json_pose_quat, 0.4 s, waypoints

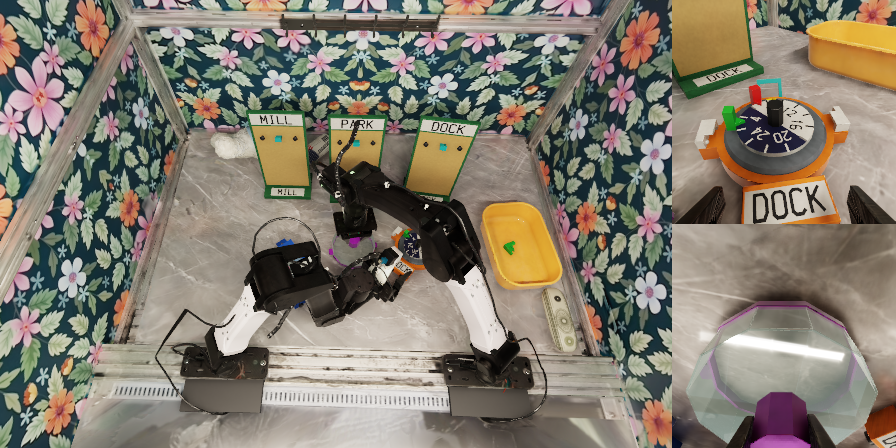R 316 9 64, -6 -1 -100, 19 -98 0, 31. L 247 -106 57, 66 -72 -24, -74 -67 -1, 70. Camera -187 37 990, 51 2 -86, 3 -100 0
{"right": {"position": [0.316, 0.009, 0.064], "rotation": [0.001, 0.995, 0.095, -0.029], "gripper": 0.031}, "left": {"position": [0.247, -0.106, 0.057], "rotation": [0.247, 0.718, -0.319, 0.567], "gripper": 0.070}}

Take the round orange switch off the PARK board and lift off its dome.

{"right": {"position": [0.315, 0.007, 0.062], "rotation": [0.002, 0.995, 0.095, -0.032], "gripper": 0.052}, "left": {"gripper": 0.032}}
